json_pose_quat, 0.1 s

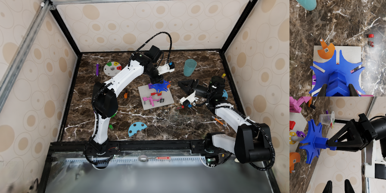R 301 -145 213, 50 85 -16, -1 19 98, 19. L 352 -43 182, 12 -48 -87, -97 -23 0, 29. Camera -150 43 923, 47 1 -88, -2 -100 -2
{"right": {"position": [0.301, -0.145, 0.213], "rotation": [0.202, 0.163, 0.744, 0.615], "gripper": 0.019}, "left": {"position": [0.352, -0.043, 0.182], "rotation": [0.158, 0.759, -0.599, 0.200], "gripper": 0.029}}

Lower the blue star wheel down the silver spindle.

{"right": {"position": [0.300, -0.145, 0.213], "rotation": [0.202, 0.163, 0.745, 0.615]}, "left": {"position": [0.352, -0.043, 0.168], "rotation": [0.160, 0.758, -0.602, 0.194], "gripper": 0.000}}
